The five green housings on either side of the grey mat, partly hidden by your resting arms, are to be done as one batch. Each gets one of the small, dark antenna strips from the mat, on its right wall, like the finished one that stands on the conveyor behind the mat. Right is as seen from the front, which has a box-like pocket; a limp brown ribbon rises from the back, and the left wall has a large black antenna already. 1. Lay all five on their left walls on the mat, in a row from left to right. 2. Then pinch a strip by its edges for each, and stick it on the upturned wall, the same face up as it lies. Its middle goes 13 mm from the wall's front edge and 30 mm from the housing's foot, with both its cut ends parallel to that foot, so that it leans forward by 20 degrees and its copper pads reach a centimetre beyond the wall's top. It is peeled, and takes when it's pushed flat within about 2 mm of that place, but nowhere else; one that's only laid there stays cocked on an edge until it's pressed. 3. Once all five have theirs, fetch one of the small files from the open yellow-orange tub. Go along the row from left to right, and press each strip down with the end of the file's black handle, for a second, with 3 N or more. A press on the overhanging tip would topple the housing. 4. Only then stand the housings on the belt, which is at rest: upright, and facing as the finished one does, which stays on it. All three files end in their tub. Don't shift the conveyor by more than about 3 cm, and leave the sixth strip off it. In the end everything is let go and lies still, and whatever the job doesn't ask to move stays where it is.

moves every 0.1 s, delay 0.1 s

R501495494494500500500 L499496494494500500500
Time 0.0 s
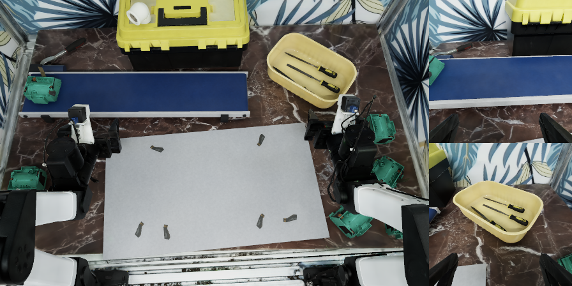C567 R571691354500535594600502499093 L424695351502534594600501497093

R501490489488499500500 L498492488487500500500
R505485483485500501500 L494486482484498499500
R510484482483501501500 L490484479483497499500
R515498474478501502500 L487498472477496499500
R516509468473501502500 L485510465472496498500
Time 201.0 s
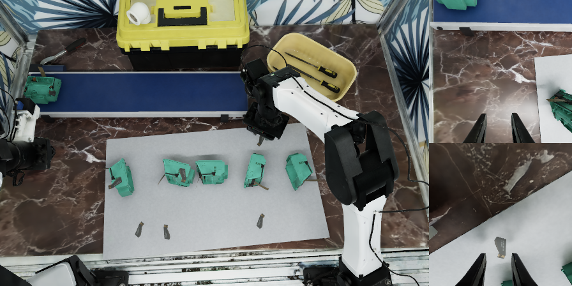C567 R531712348502600500589499455030 L401685325500591542600499502030

R500506500
R500509500
R501511500
R501510500
R501510499
R501511499
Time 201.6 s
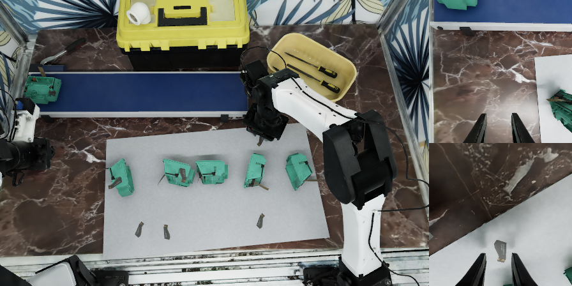C567 R531714348502600500589498455030 L401685325500591542600499502030

R501512498
R502512498
R502510498
R501507499
R501506499
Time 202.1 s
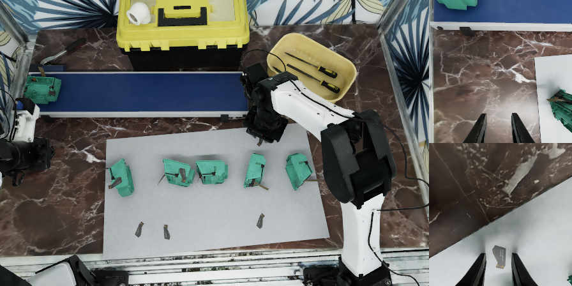C567 R531716347502600500589498455030 L401685325500591542600499502030

R501505499
R501505498
R501505498
R501504498
R501503499
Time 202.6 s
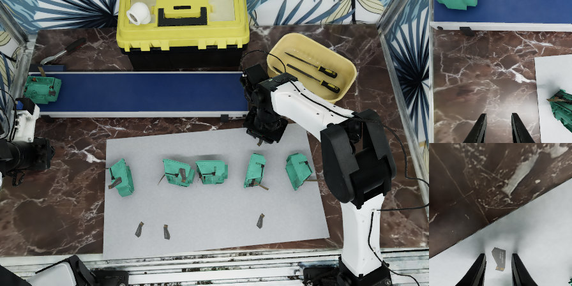C567 R531717347502600500589498455030 L401685325500591542600499502030

R501503499
R501503499499500501480
R500503499499500501480
R502502497499500499489
R502500496
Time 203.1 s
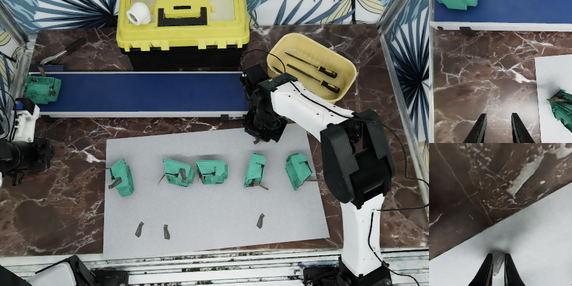C567 R530717348501600501589500455014 L400685325500591542600499502030

R502500497
R503500497
R502496498499500500506
R502491499
R501486500500500500500
R499481502501500501500
R499481502
R499481504
R498482505
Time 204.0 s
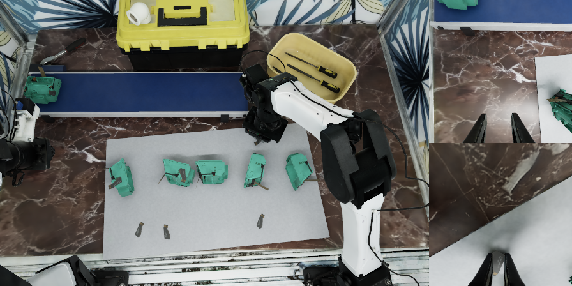C567 R531716347501600499589498455014 L400685325500591542600499502030

R498483505503500501500
R497483506503500502500
R497483506503500502500
R498484506503500502500
R498487503
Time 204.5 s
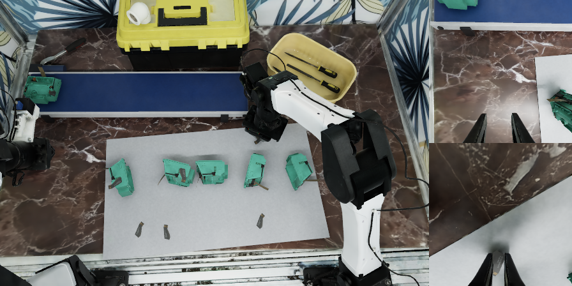C567 R530715347501600499589499455014 L400685325500591542600499502030

R499491501
R499496500
hold
hold
hold
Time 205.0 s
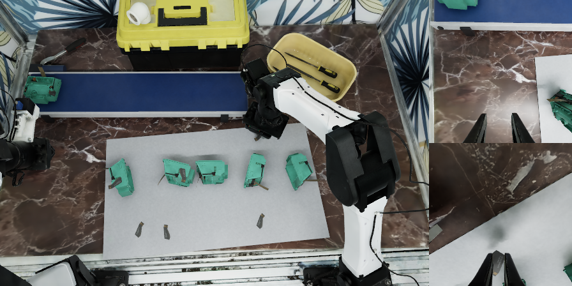C567 R530712348500600501589501455014 L400685325500591542600499502030

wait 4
R495482491499492499500
R490463482497484498500
R484450479499478499500
R478445479501475500500
R478458476501474500500
R480472476500474499500
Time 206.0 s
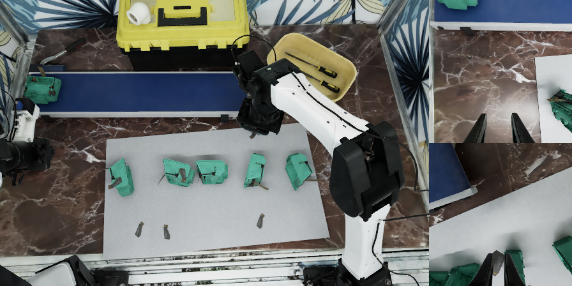C567 R523695343498600504597503476014 L400685325500591542600499502030

R481487474499473498500
R480493475499473498500
R479495476500473499500
R480497476500473499500
R481499476500474499500
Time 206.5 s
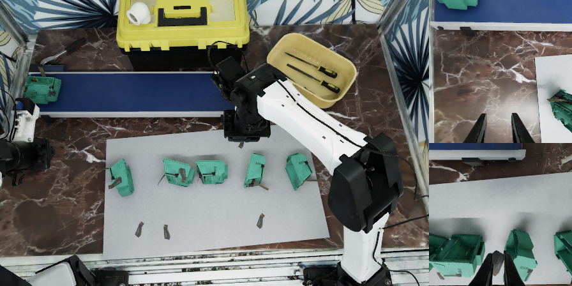C567 R515692335498600503600502505014 L400685325500591542600499502030

R481502475500474499500
R481503475500474499500
R480502476500474499500
R486501484500481500500
R487502487501484500500
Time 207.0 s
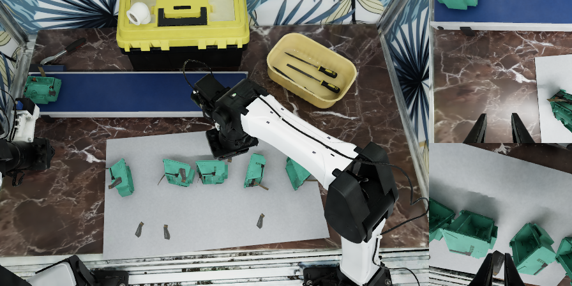C567 R507691326497600502593502536014 L400685325500591542600499502030

R489502489501486500500
R488503489501486500500
R490503490501488500500
R493506493501491500500
R496508495500493500500
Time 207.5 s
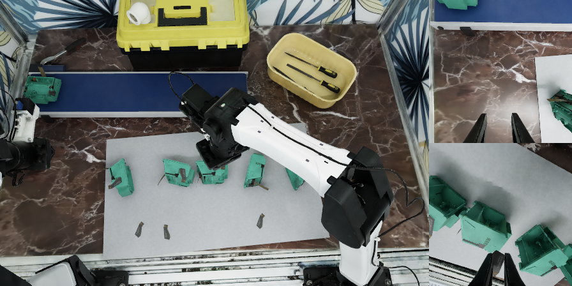C567 R502692322497600503586501551014 L400685325500591542600499502030

R497510495500494500500
R496511494500494500500
R495512494500494500500
R495511494500495500500
R496508496501496500500
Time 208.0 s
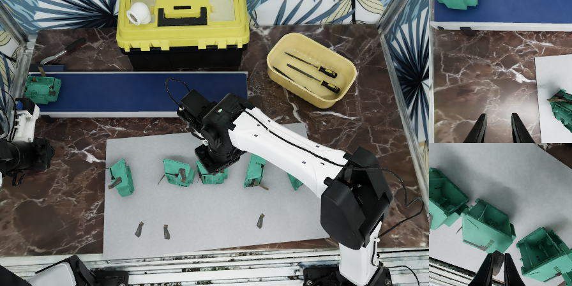C567 R502694320497600502583501555014 L400685325500591542600499502030

R498507497
R499505498
R499504499
R499504499
R499504498
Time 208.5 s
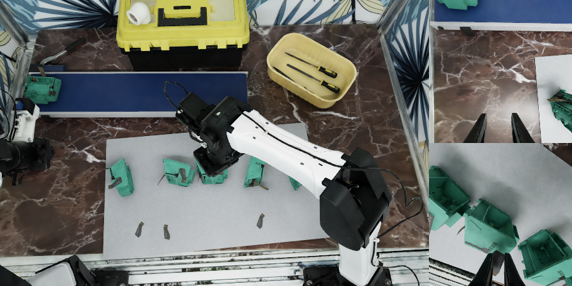C567 R501695320497600502582501557014 L400685325500591542600499502030

R499503498
R500502498
hold
hold
hold
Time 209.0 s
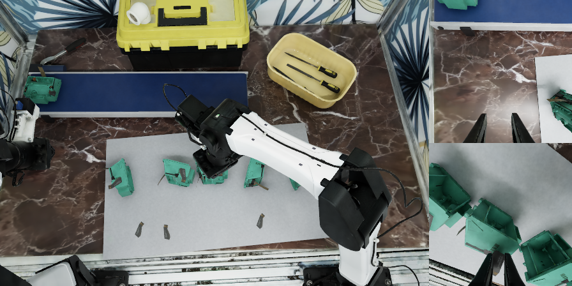C567 R501696319497600502582501558014 L400685325500591542600499502030

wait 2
R502501499
R504504498
R503504498
R501502500
R499500502
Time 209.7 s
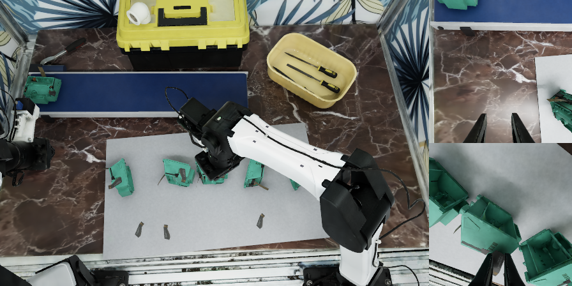C567 R502697318497600502582501558014 L400685325500591542600499502030

R499499502
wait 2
R500500502
R500501502
R500502502
R500504502
R501506501
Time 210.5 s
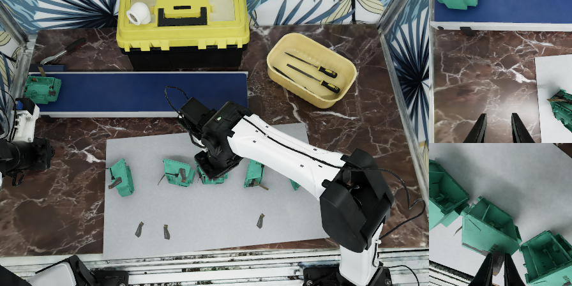C567 R502697318497600503581501558014 L400685325500591542600499502031

R502508500
R503510498498501498500
R504510498498501498500
R504511498497501497500
R504510498497501497500
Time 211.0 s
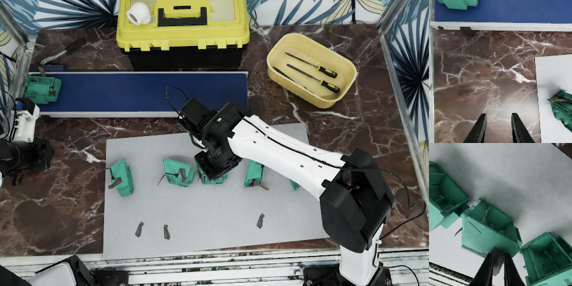C567 R502698319496600503581501558014 L400685325500591542600499502031

R504510498497501497500
R504510497497500497500
R504510497497500497500
R504510497497500497500
R504510497498500497500
R503510497498500498500
R503509497498500498500
R505512496497500497500
R505514495496500496500
R506516494496500495500
R507518493495500495500
R507518493495500495500
R505516495496500496500
R505515495496500496500
R505515495496500496500
R505515495496500496500
R505515495497500496500
R505515495497500496500
R505515495496500496500
R506518494496500496500
R507520493495500495500
R508523492494500494500
R508525491494500494500
R508524491494500494500
R508524491494500494500
R508524491494500494500
R509524492494500494500
R509524492494500494500
R509524492494500494500
R509524492494500494500
R509524492494500494500
R507518493496500495500
R505511495497500496500
R503505496498500498514
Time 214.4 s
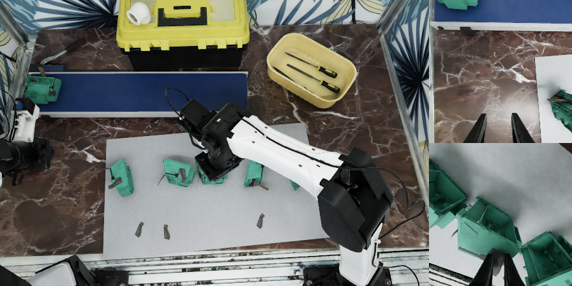C567 R502699318497600502581501558014 L400685325500591542600499502031

R501499498499500500500
R501500498
R502500499500500499494
R502500500500500499494
hold
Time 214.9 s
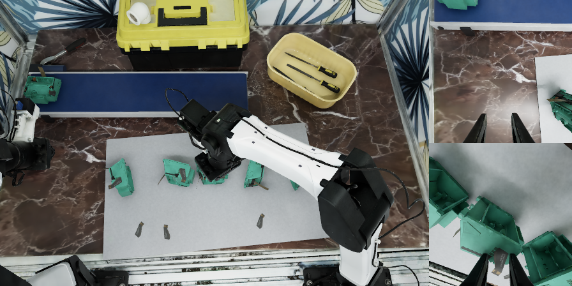C567 R502699318497600502581501558023 L400685325500591542600499502031

hold
hold
hold
R501490499500500500508
R501480499500500500508
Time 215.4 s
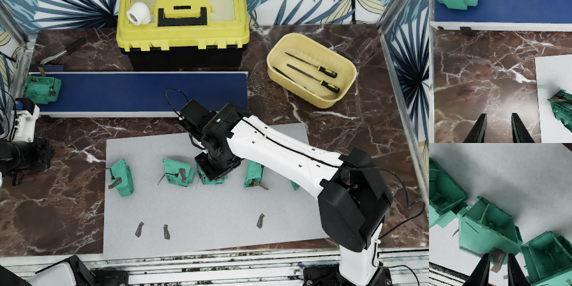C567 R502699318497600502581501558023 L400685325500591542600499502031

R500480499500500500505
R496481503
R496486504
R496489504
R495490504502500503500
